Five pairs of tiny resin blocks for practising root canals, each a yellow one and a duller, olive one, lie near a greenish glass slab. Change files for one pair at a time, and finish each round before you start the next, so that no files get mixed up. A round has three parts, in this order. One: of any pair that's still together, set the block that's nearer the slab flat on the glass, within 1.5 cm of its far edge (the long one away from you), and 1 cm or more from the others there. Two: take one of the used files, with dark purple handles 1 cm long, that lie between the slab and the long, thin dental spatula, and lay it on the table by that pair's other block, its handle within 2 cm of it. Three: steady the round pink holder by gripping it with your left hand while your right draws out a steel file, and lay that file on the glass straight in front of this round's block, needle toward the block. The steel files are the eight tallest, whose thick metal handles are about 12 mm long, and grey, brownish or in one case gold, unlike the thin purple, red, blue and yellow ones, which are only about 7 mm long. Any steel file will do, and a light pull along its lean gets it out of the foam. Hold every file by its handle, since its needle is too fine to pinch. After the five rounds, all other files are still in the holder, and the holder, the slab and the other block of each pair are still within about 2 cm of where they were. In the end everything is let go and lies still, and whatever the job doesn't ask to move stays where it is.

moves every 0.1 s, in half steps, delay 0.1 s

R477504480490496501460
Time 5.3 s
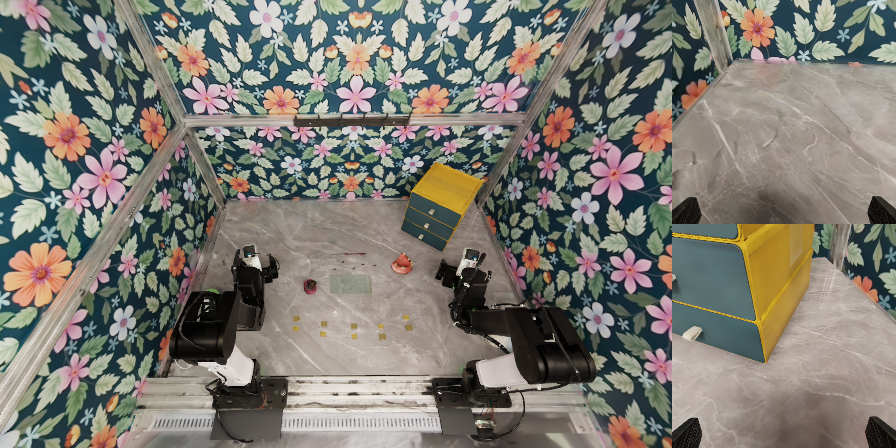C551 R603703372524536590596504473092 L432701377479528594598507520092

R454508460480492504460
R441510447474490504460
R441520435468494504478
R449540426459496503488
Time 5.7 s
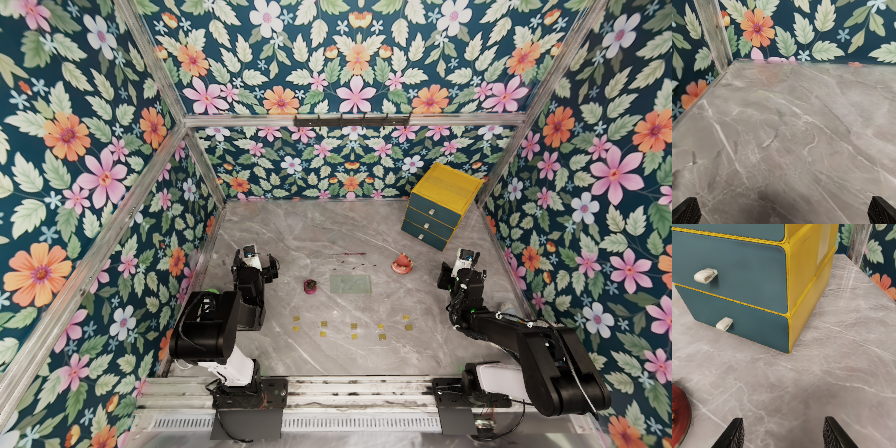C551 R593701367516541590598505480034 L432701377479528594598507520092

R456544428456498501500
R458536429458500501500
R455526431461500502500
R456520434463500501500
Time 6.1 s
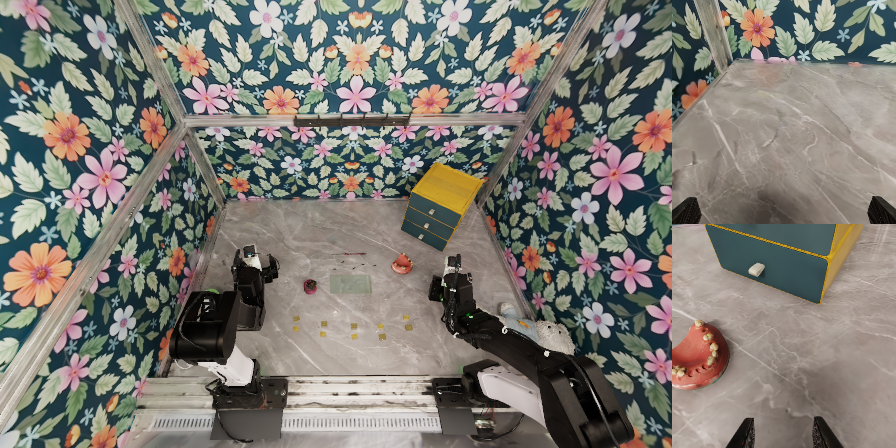C551 R582705357508557582599504487032 L432701377479528594598507520092

R459520431463502501500
R458520429462502500500
R462518432466502498500
R462514432466502500500
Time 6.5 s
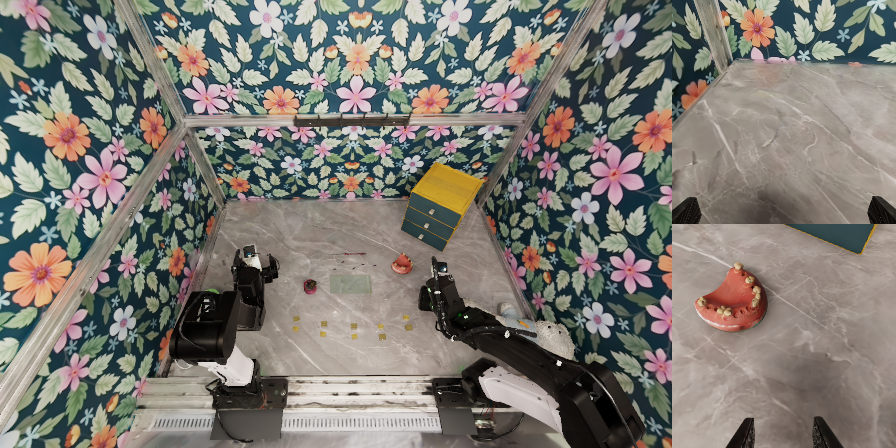C551 R571707347502570571600504493032 L432701377479528594598507520092

R462512432466502500500
R463512436468502498500
R466512439470502497500
R472512446472504498500
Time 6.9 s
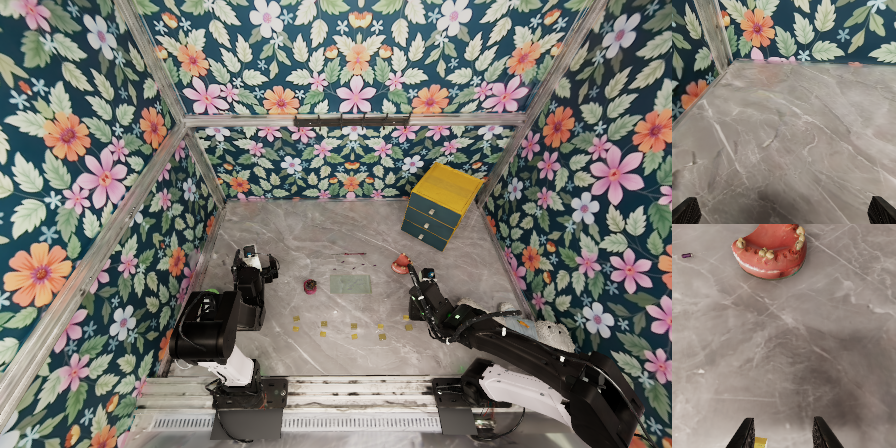C551 R562709339498580560600505497032 L432701377479528594598507520092

R478508450477504499500
R480506458479502500500
R485504465483502499500
R490502474485502499500
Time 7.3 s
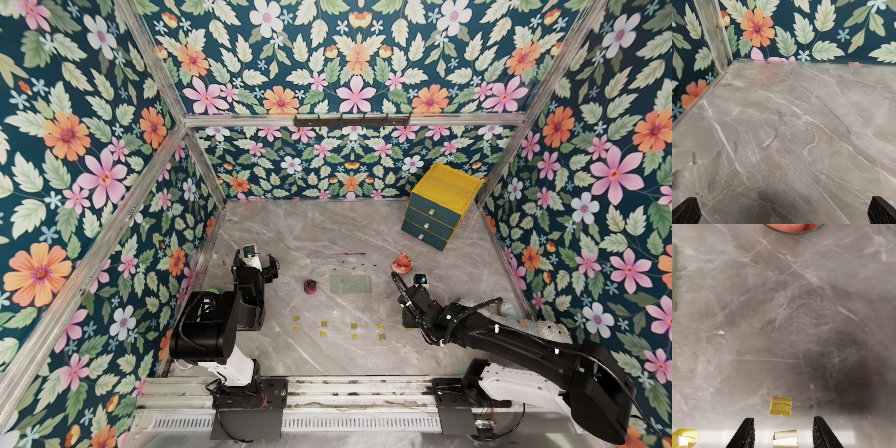C551 R558710333497585552600505497032 L432701377479528594598507520092

R495506485491502499500
R500510494493504498500
R504514499
R504516501
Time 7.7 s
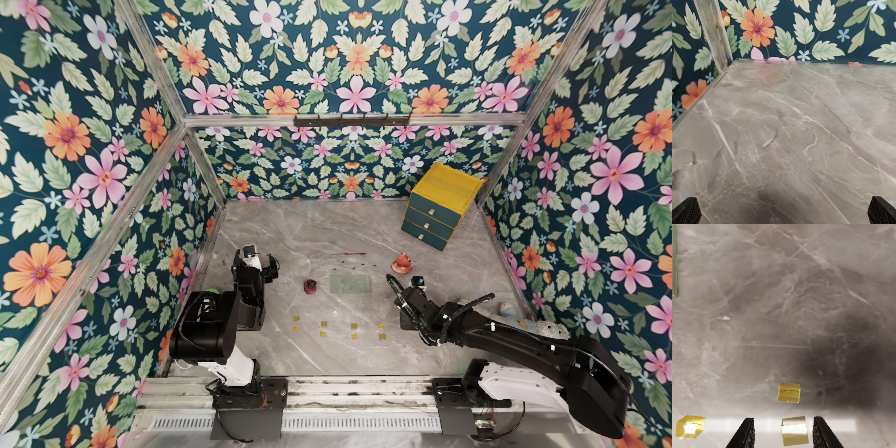C551 R557711331497587549600505497032 L432701377479528594598507520092

R504516505
R503516503
R506514500
R508510499
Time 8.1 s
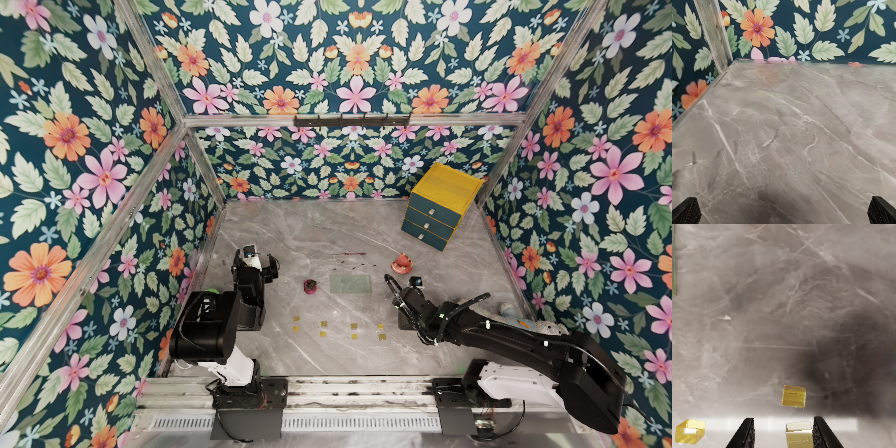C551 R555713332496588548600506497032 L432701377479528594598507520092

R510506499
R512508498
R512508498
R510506497
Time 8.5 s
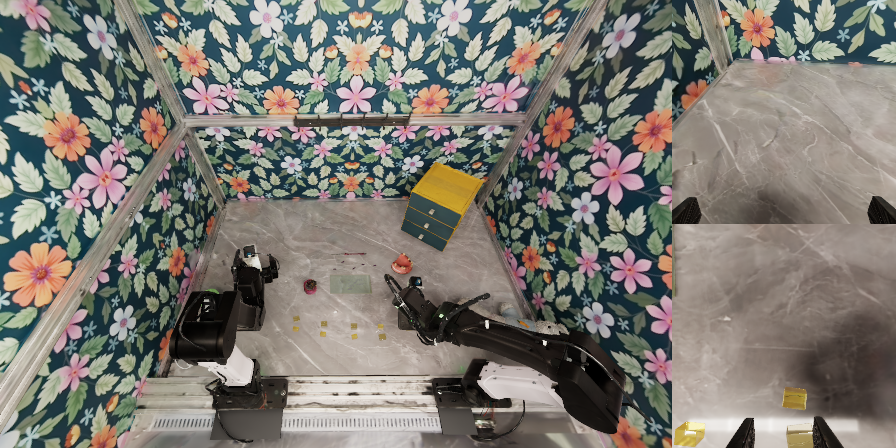C551 R556713332496588548600506496032 L432701377479528594598507520092

R506504498
R506502498
R506502498
R504502499
R504502499
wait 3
R503504495500506500500
R501506491500512500500
R503514495499514498500
R503518501499512496500
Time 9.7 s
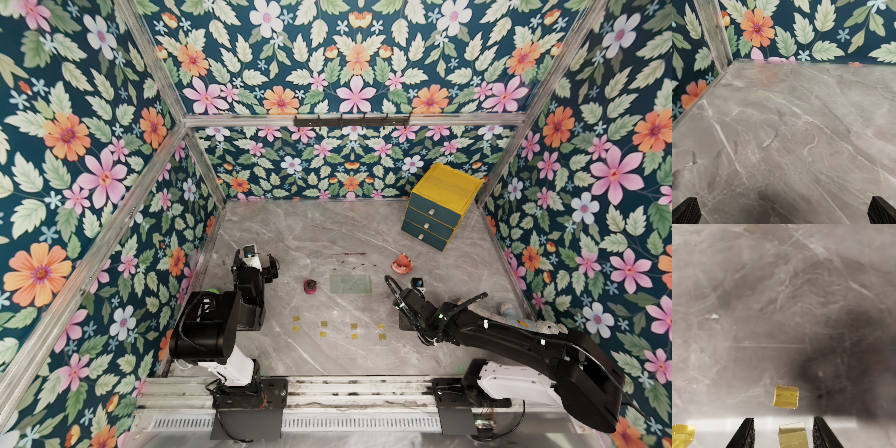C551 R557715331500588547600505492032 L432701377479528594598507520092

R500516506499510498500
R497512509502506499500
R493508511503506501500
R494510513
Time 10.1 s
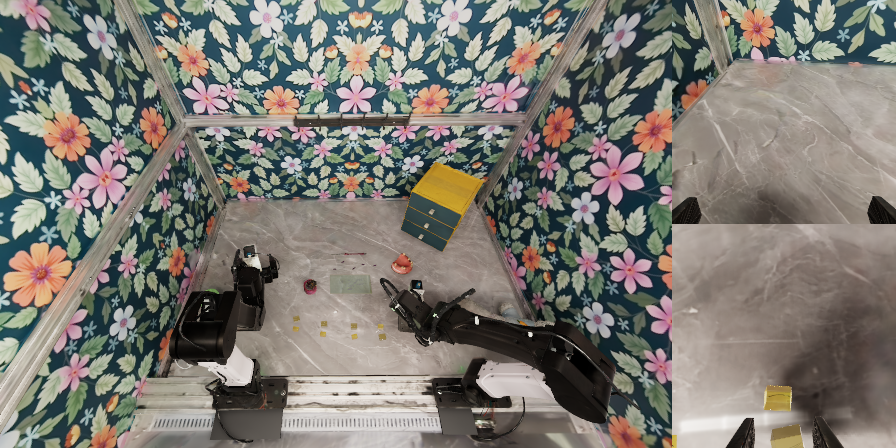C551 R558718330503590544599501490032 L432701377479528594598507520092

R494512513502504499500
R494508513
R493502511505504503500
R493496511506504504500
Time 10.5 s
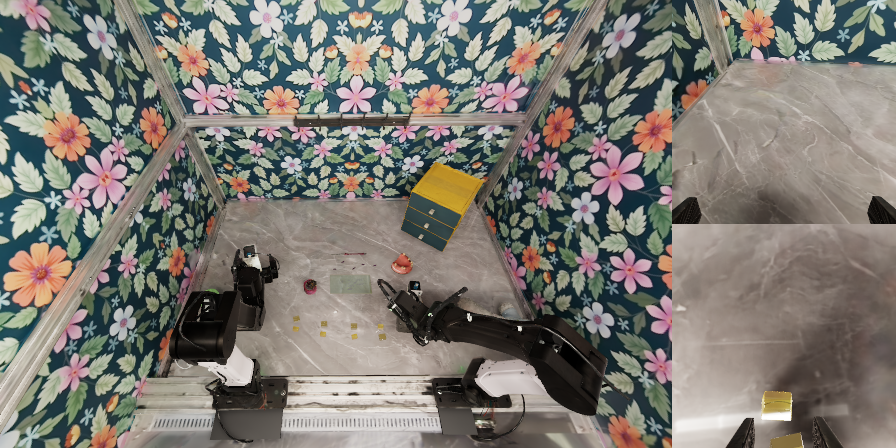C551 R558721331505590543599499490032 L432701377479528594598507520092

R493494511506504504500
R495494510505504503500
R497494509505504503500
R496494508
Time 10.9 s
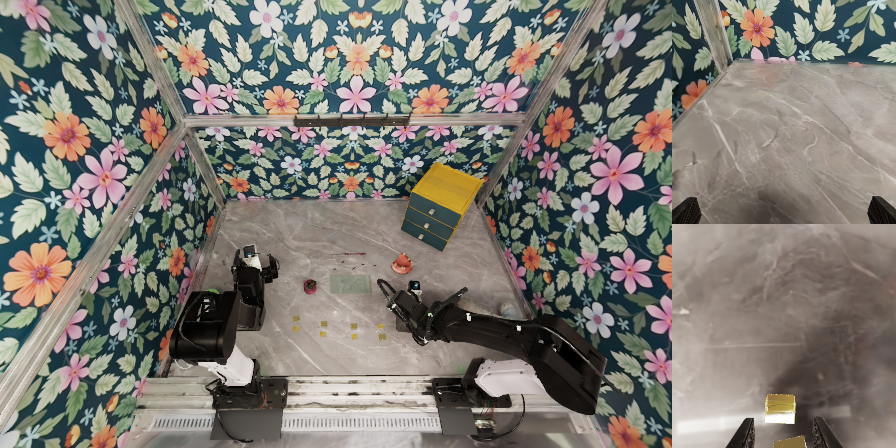C551 R557721331505590544599500489032 L432701377479528594598507520092

R497496505
R497496505
R497498503
hold
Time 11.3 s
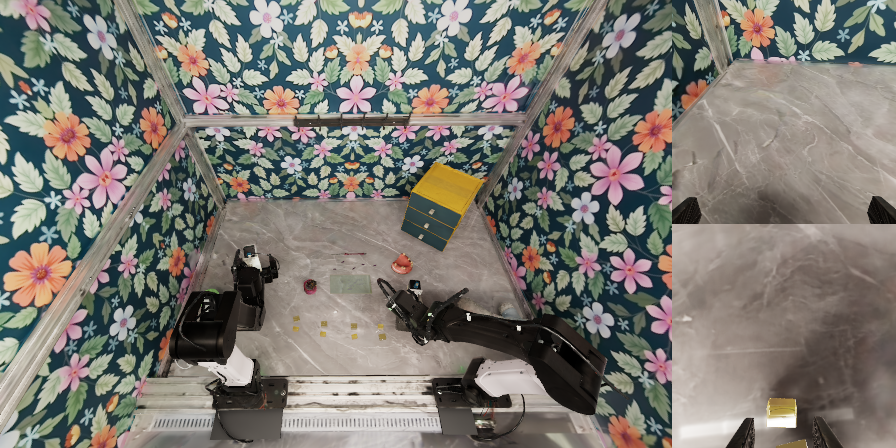C551 R557720332505589545599501488032 L432701377479528594598507520092

hold
R498500501
R498504501
R499506503497500499500
R499508503
R499508503
R497504505
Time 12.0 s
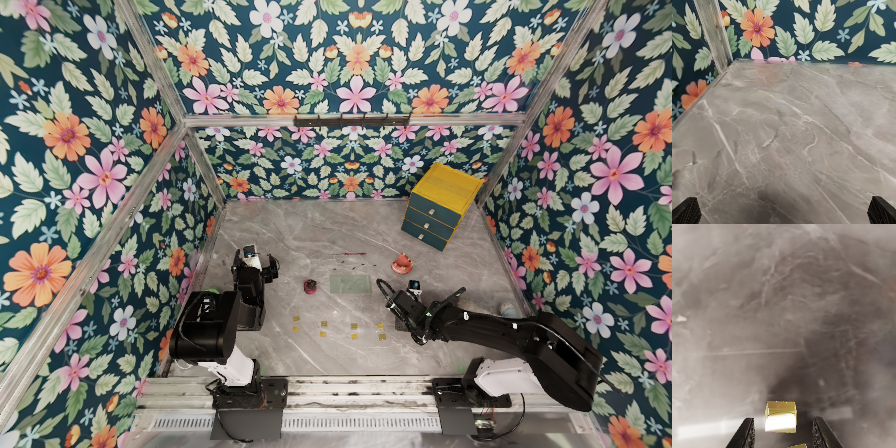C551 R557722332506590544599499487032 L432701377479528594598507520092

R497508505497500499500
R497514505
R497512505
R496504506
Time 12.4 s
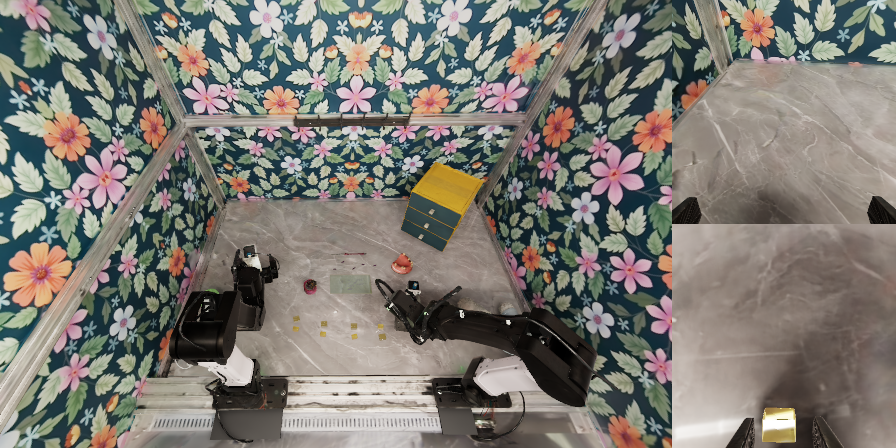C551 R558724332508590543599498487032 L432701377479528594598507520092

R495498504
R497498503
hold
hold
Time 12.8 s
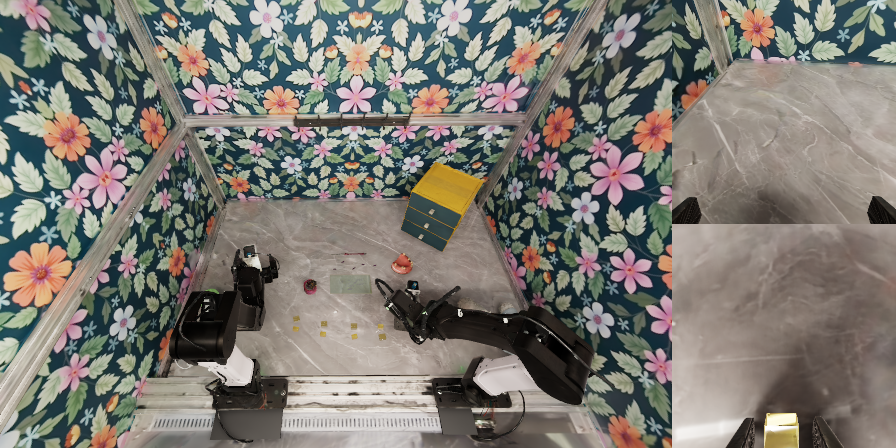C551 R557724333507590543599499486032 L432701377479528594598507520092

R497500499498500501468
R496500499498498501468
R496500499498498501485
R497500499497500499485
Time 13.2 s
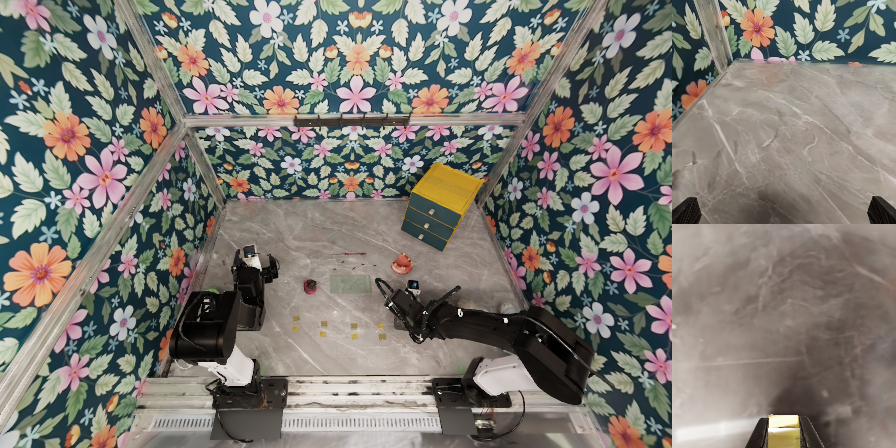C551 R557724333507590543599499486016 L432701377479528594598507520092

R499500498497500499485
R499502496
R503502495
R504468492
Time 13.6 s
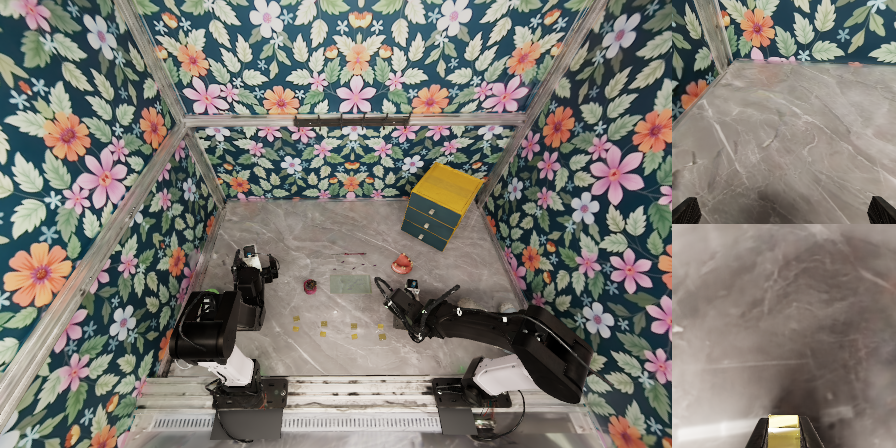C551 R557723333507590543599499486016 L432701377479528594598507520092

R504434492
R494420506500486500490
R487426517500472500490
R484462522496458495490
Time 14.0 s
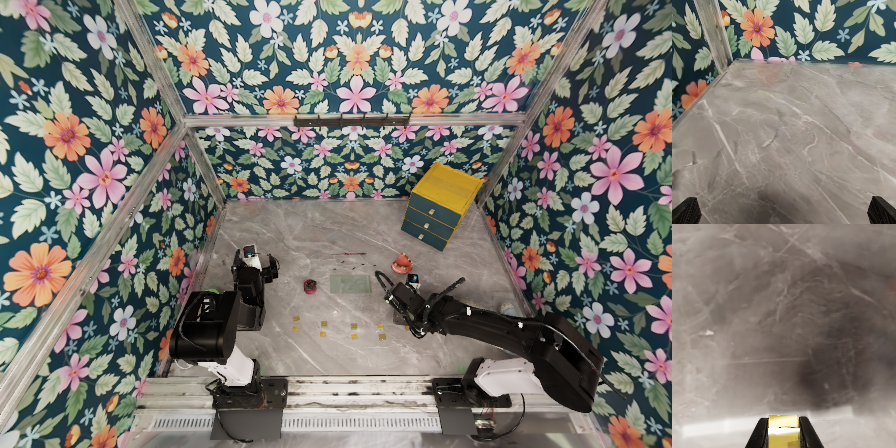C551 R555714335505590544599500489016 L432701377479528594598507520092

R481488525496450493490
R474498529497444497490
R465500534499442498490
R456494541503440503490
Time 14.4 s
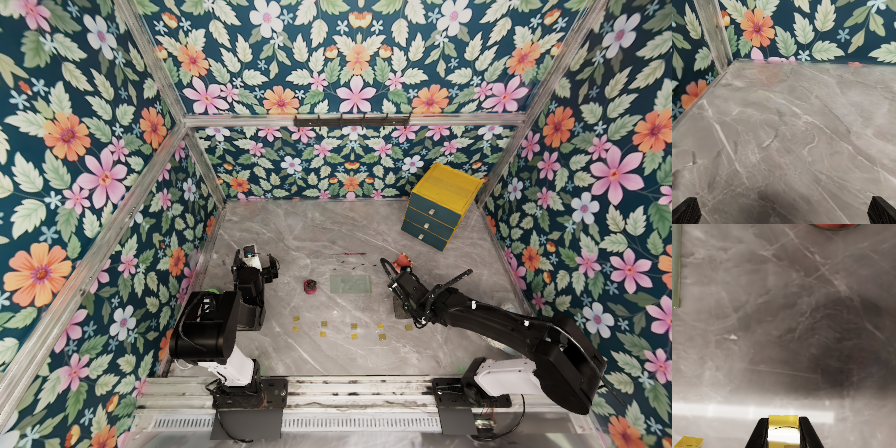C551 R554712338499591541600497510016 L432701377479528594598507520092

R451490543506440504490
R449488546506440506490
R449490546506440506490
R449490546506438506490
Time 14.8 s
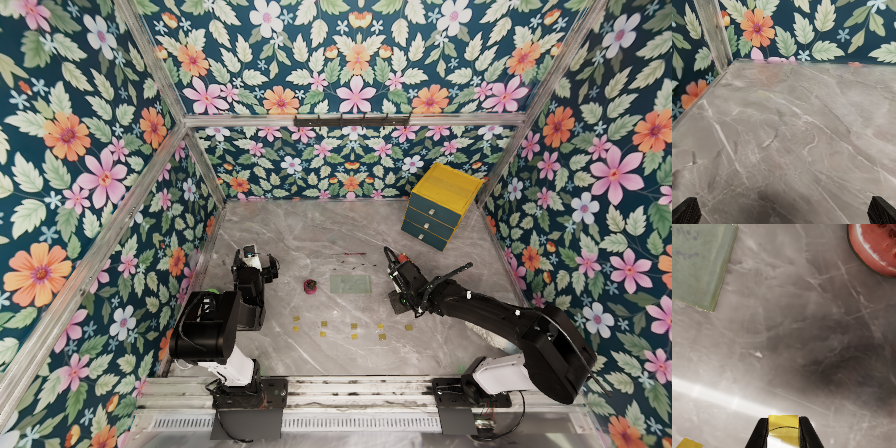C551 R549712344488592538594498535016 L432701377479528594598507520092

R451490543506438506490
R452490541504438505490
R451490539504438505490
R453492538504438505490
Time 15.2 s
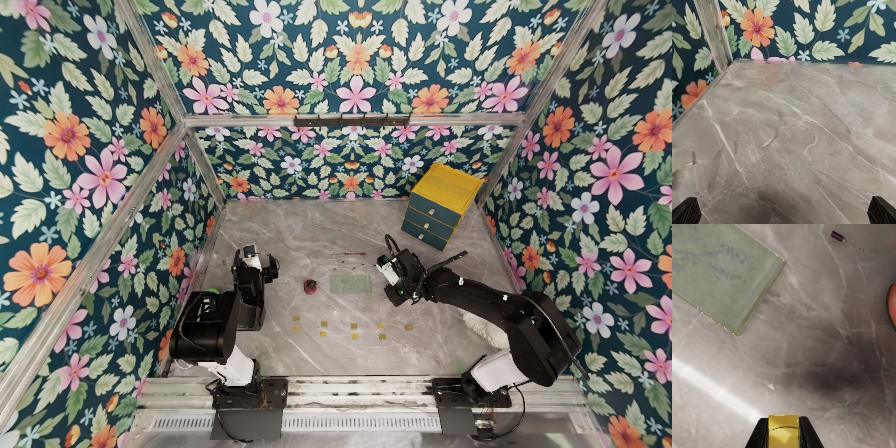C551 R544712350478592533581498559016 L432701377479528594598507520092

R456496533502440506490
R459498530502440506490
R460498527499440504490
R462498525499438504490
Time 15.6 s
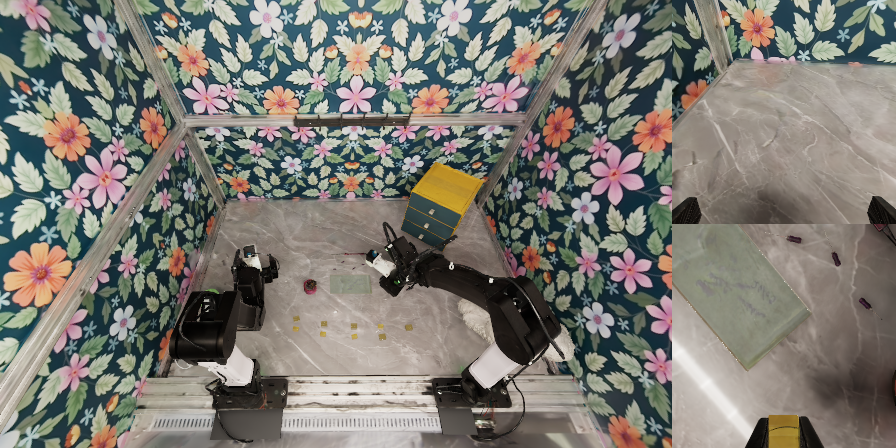C551 R538712358468591526560498580016 L432701377479528594598507520092

R462498525499438504490
R463500522497438505490
R466502519497440503490
R466504517497440503490
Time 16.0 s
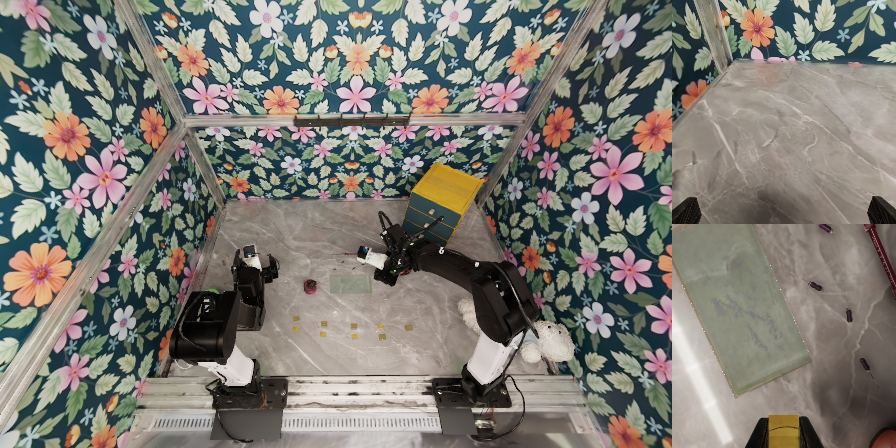C551 R532711365462591517536498593017 L432701377479528594598507520092

R466506513495440504490
R474518504495452504490
R482526497495464504490
R490532488493474504490
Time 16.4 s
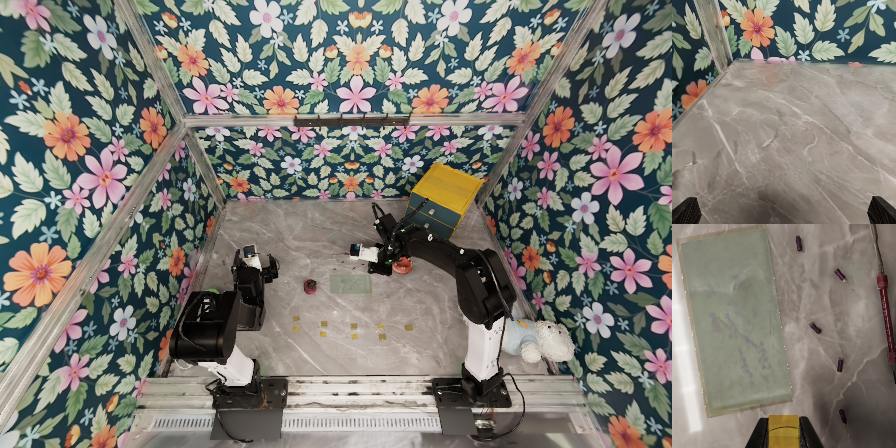C551 R528712369459591509515497599017 L432701377479528594598507520092

R491526490495480504490
R491520497496486506490
R489516499497488505490
R488516502498490507490
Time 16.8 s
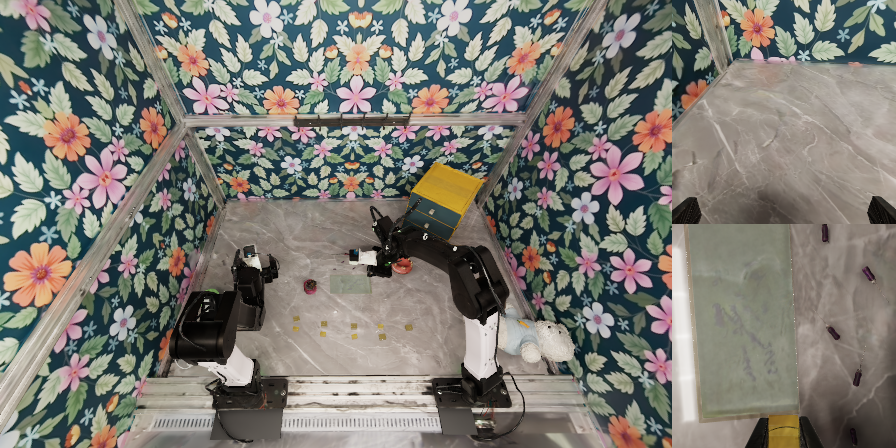C551 R528717369460591504506498600017 L432701377479528594598507520092

R488518502496490508490
R489516499496492506490
R489510499496494508490
R491504497498496507490
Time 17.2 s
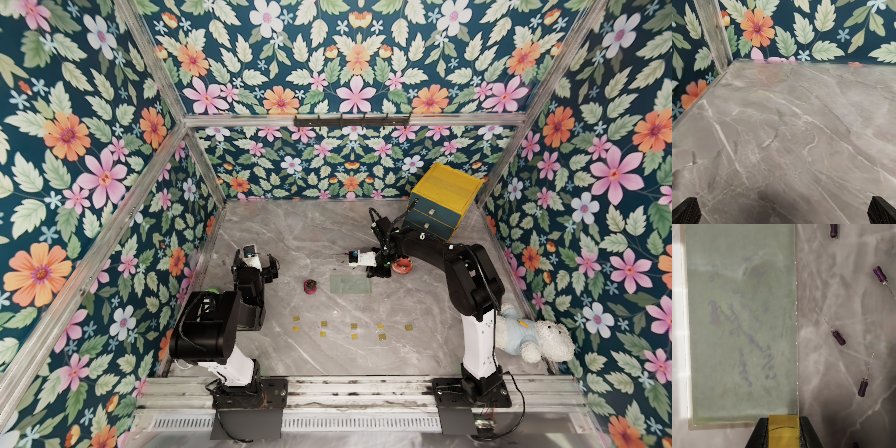C551 R528719369460592502503499600017 L432701377479528594598507520092

R491500497498496507490
R491500497498496507490
R491502497497498505490
R493502498497498505490
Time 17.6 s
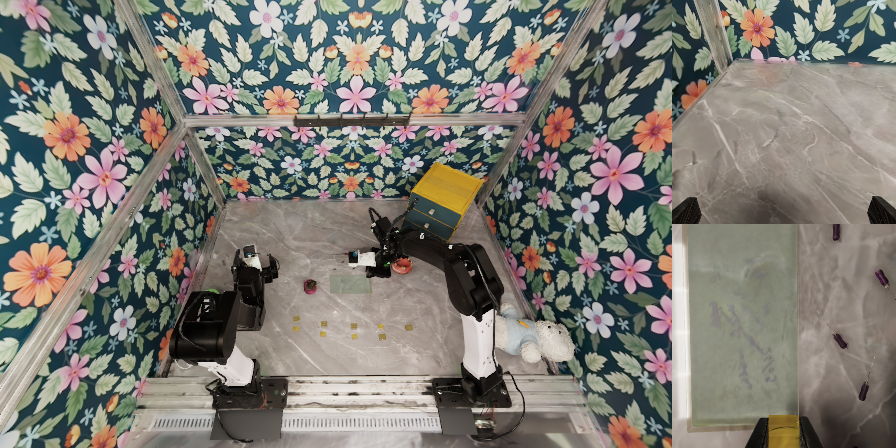C551 R527719369459591501501499600017 L432701377479528594598507520092

R496502499
hold
hold
hold
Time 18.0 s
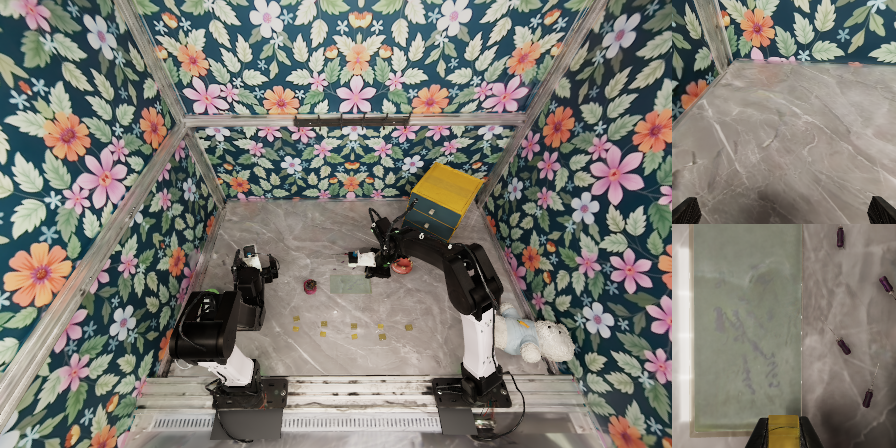C551 R527720369457590500501500600017 L432701377479528594598507520092

hold
R497500499
R493500498497498499490
R493506498
R495512497500498500490
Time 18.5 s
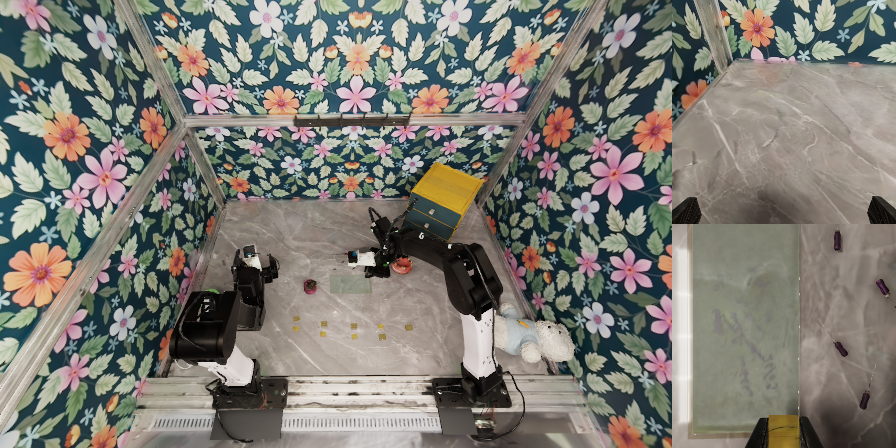C551 R526719369457590501501500600017 L432701377479528594598507520092

R498516492
R499514490
R500514487
R501514485
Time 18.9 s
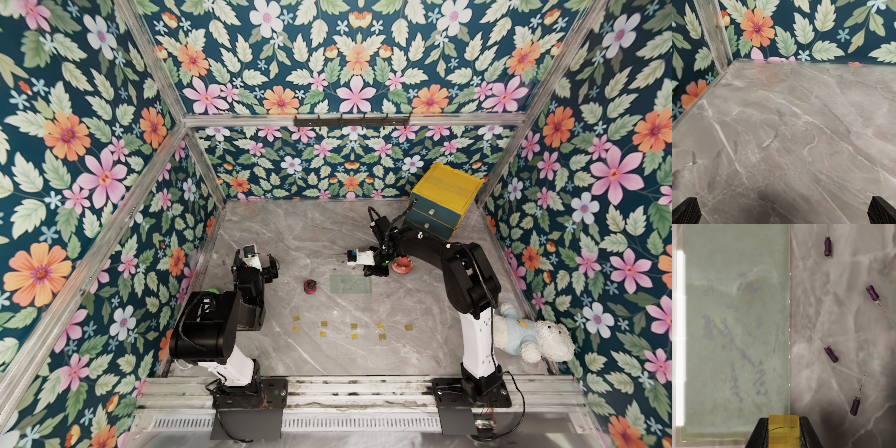C551 R525720371456590502501498600017 L432701377479528594598507520092

R501514485
R502512487
R502506493
R503502495
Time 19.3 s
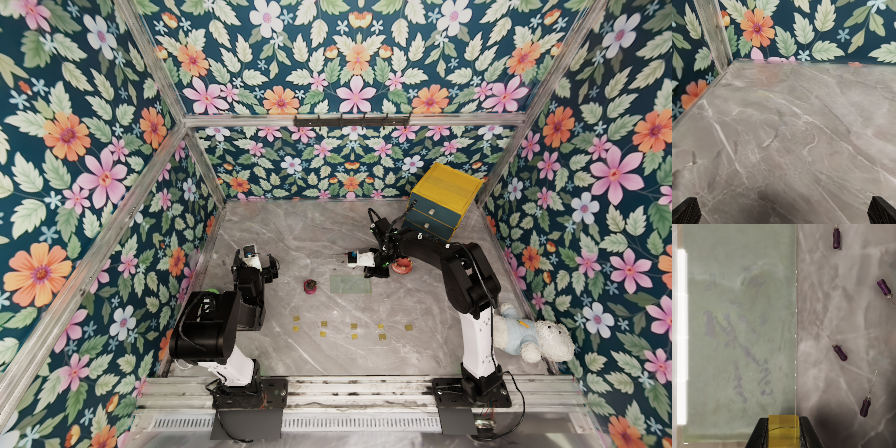C551 R526721369457590500500500600017 L432701377479528594598507520092

hold
hold
hold
hold
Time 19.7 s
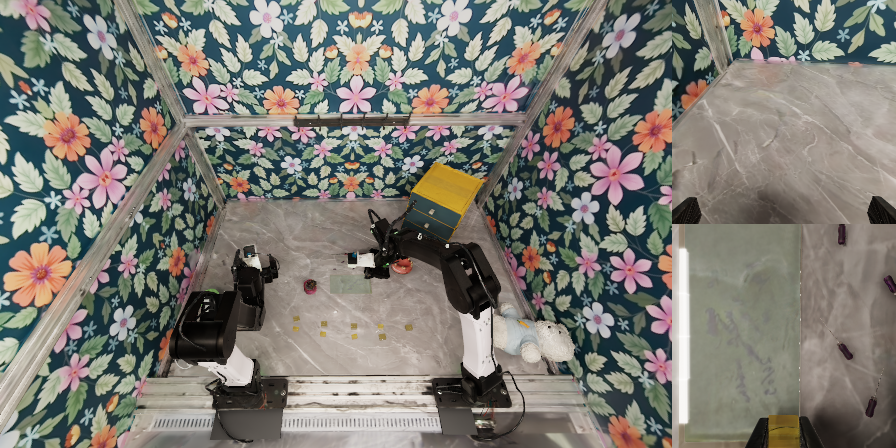C551 R526722369457590500500500600017 L432701377479528594598507520092

R500498500500500500514
R500498500500500500508
R500498500500500500506
hold
hold
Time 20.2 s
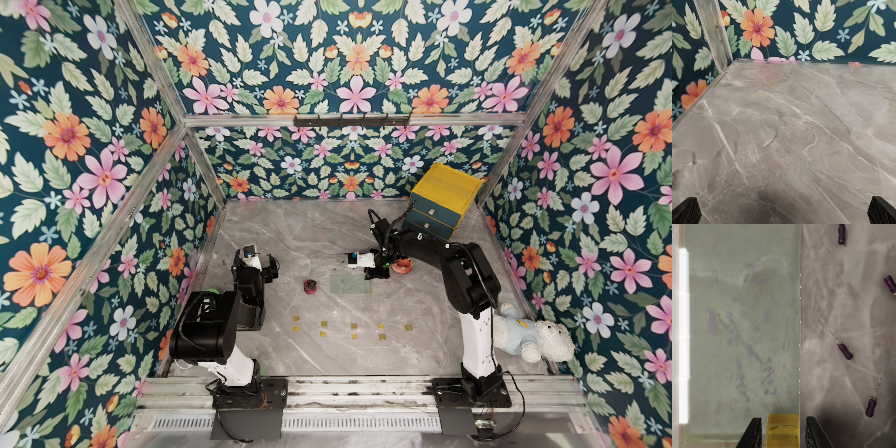C551 R526722369457590500500500600024 L432701377479528594598507520092

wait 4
R500464500
R500430500499500498500
R518424524501494491500
R537428549506488486500
R547452548507486481500
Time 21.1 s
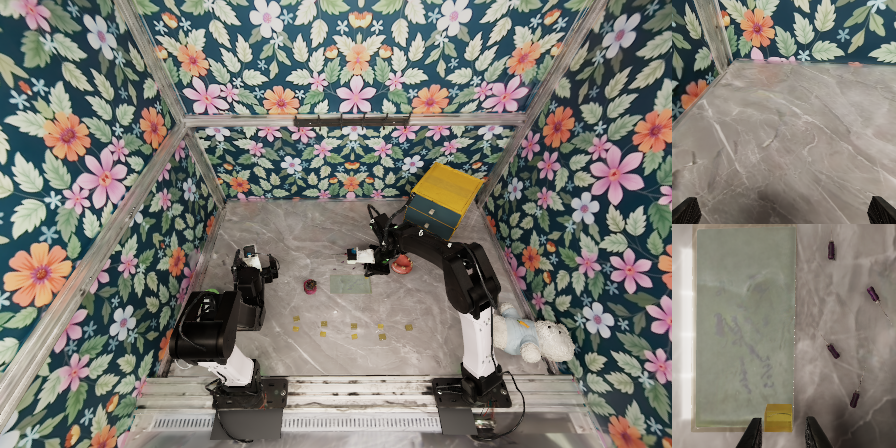C551 R525712373457590501497498600024 L432701377479528594598507520092

R561504539500486473500
R562540522495486470500
R554546516493486473500
R545534517497488478500
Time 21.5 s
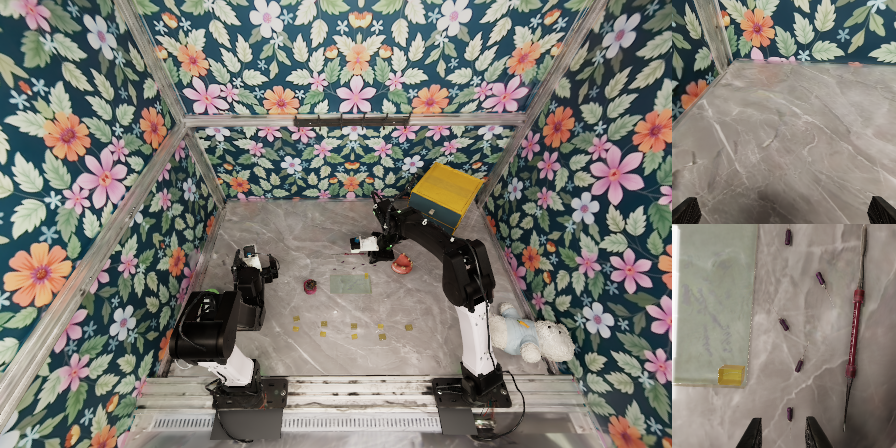C551 R531712379464593500491496600024 L432701377479528594598507520092

R538518521500492481500
R528510516501494485500
R521514508501496489500
R515518501499498492500
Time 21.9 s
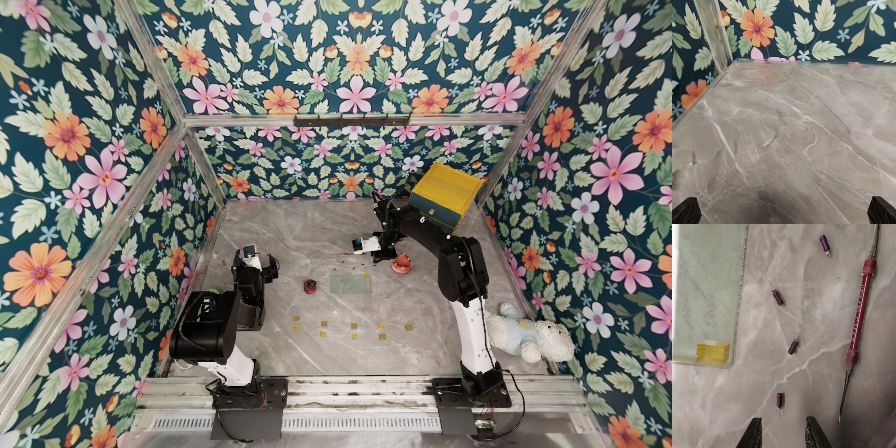C551 R534715382469595499486497599024 L432701377479528594598507520092

R511524501499500492500
R509530501499500492500
R506534500499500492500
R506534500498500492500
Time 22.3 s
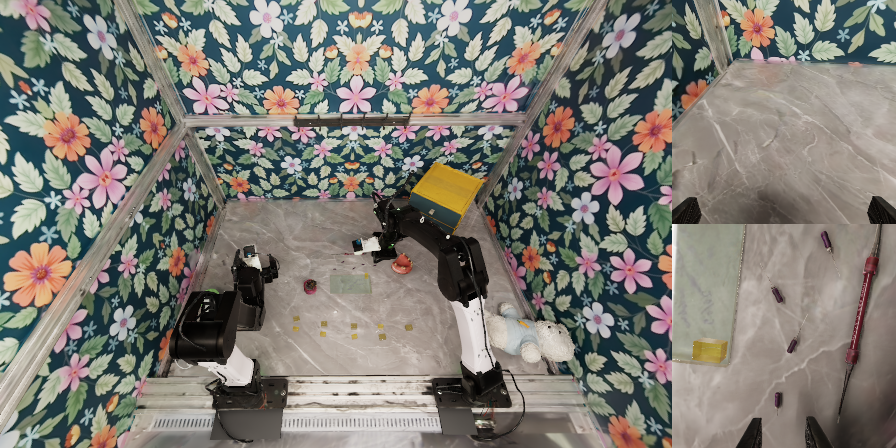C551 R534716382470595499486496599024 L432701377479528594598507520092

R508526499498502494500
R509520501500502494500
R508516499
R508512499
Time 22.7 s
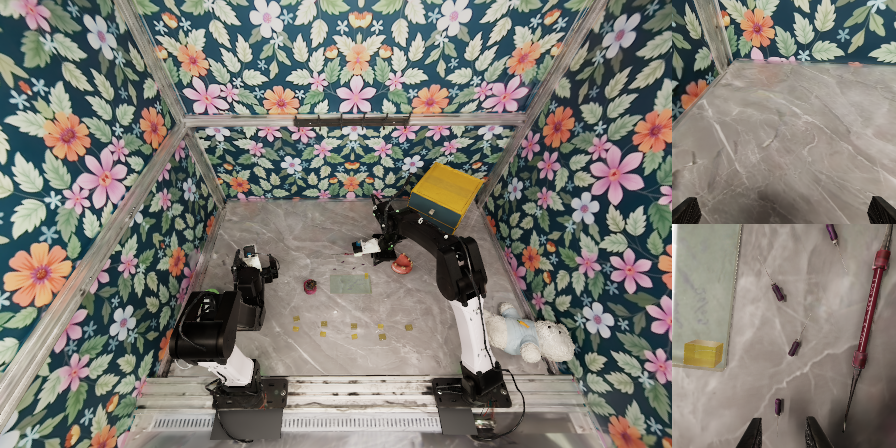C551 R534718382470595499486497599024 L432701377479528594598507520092

R509512501
R509508501
R506508500
R504506499
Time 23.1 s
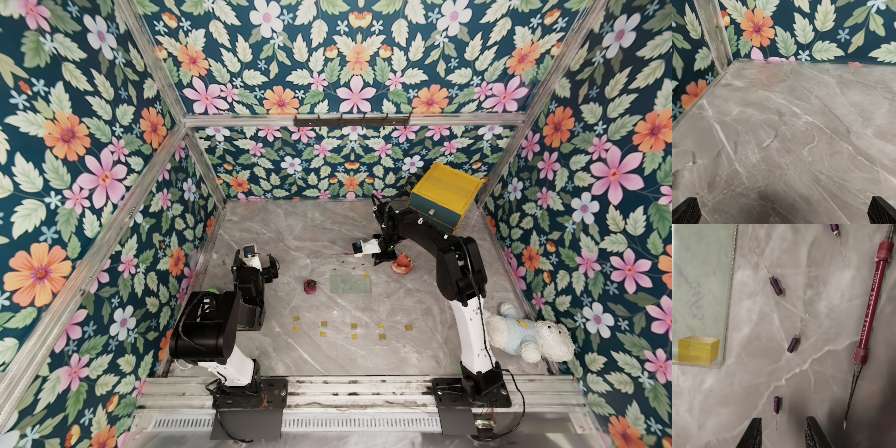C551 R535719382472596500486496599024 L432701377479528594598507520092

R501506497
hold
hold
hold
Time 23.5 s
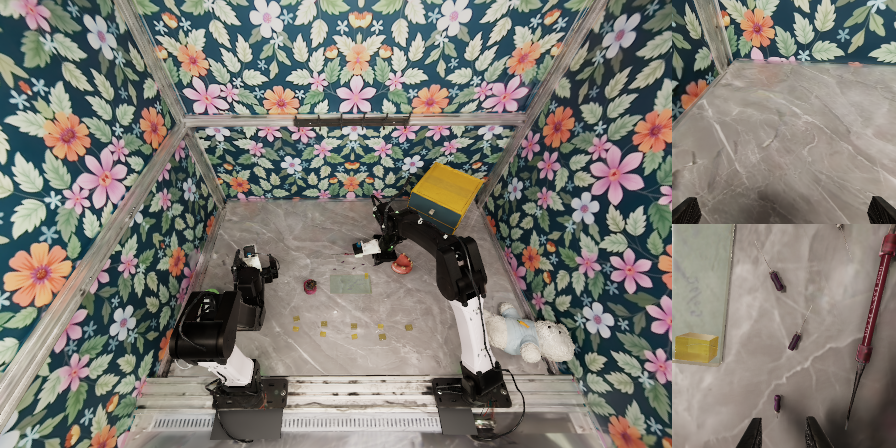C551 R536719382473596500486496599024 L432701377479528594598507520092

hold
R499502496498506501500
R500504494498512501500
R498510492498510501500
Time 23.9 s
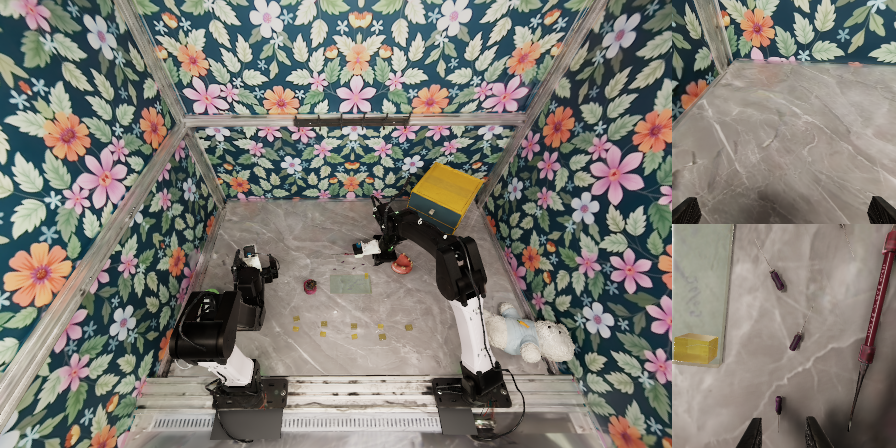C551 R536721382473596499488498599024 L432701377479528594598507520092

R495508497501506502500
R491502505
R490500507503502503500
R491502505
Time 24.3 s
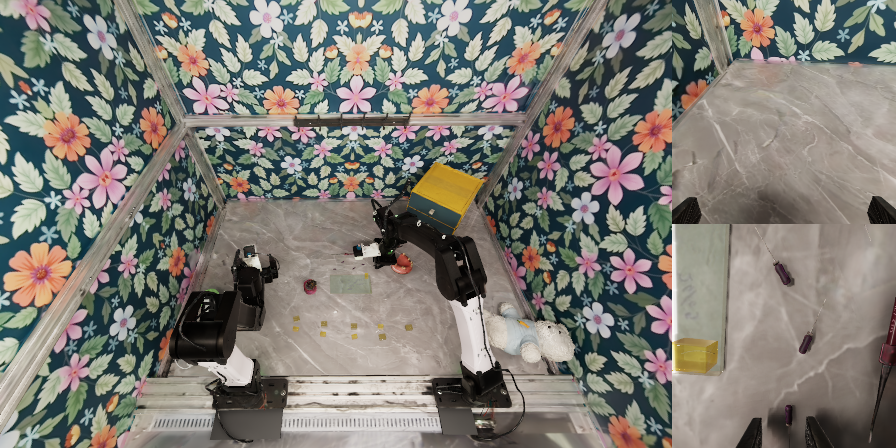C551 R536723381473596499491499600024 L432701377479528594598507520092

R492506501500500500500
R492510501
R491510499
R492508501498498501500
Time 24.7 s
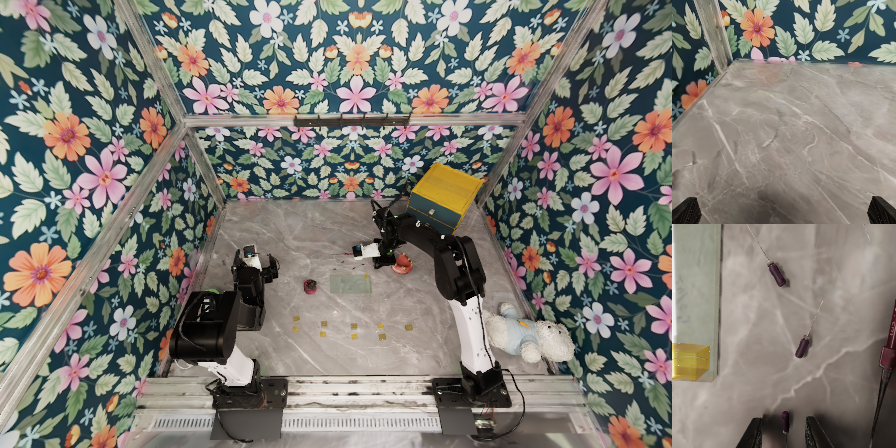C551 R536724381473596498491499600024 L432701377479528594598507520092

R492502502
R492500502
R492500501
R492500501
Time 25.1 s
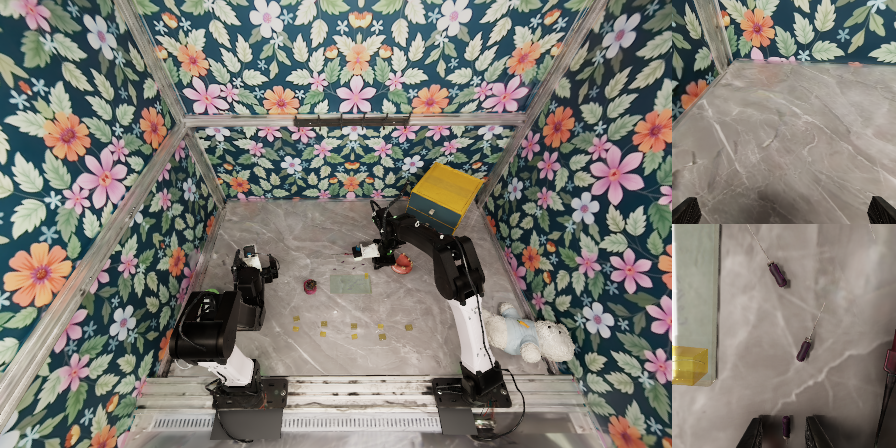C551 R536725381474596498491500600024 L432701377479528594598507520092

R492500501
R492500501
R492500501
R494500500
R496500499
R497500497
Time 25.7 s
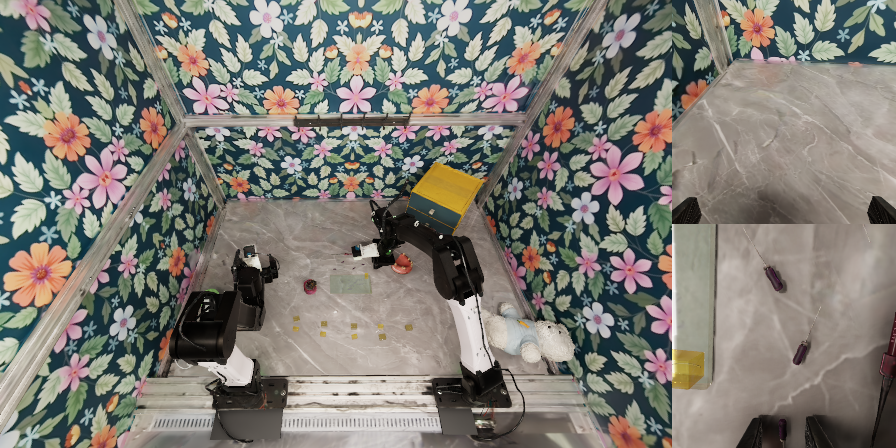C551 R535725382474596498491499600024 L432701377479528594598507520092

hold
R497500497501498502477 L500500500500500500478
R497500497501500502477 L500500500500500500478
R501500496498500501492 L500500500500500500488
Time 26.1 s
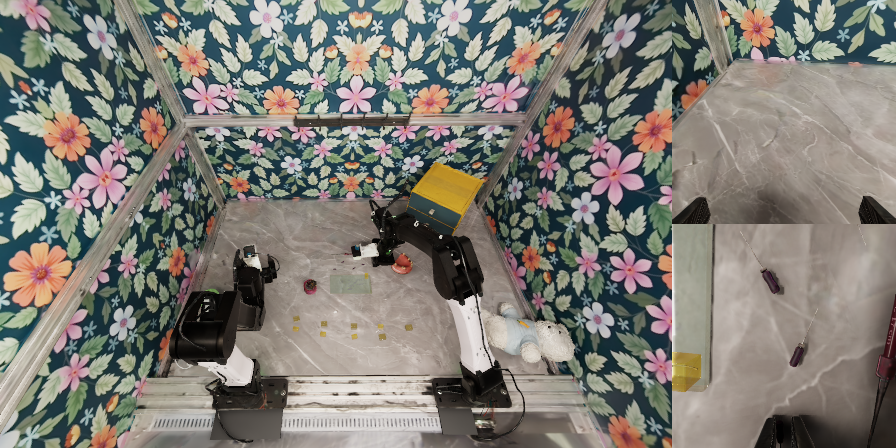C551 R535725382473596499491499600003 L432701377479528594598507520071

R501500496
R501500496
R501500496
R501500496
R501500496
R501500496 L508506498491512505500
R501500496 L516510497482522510500
R503470495 L524512496473534515500
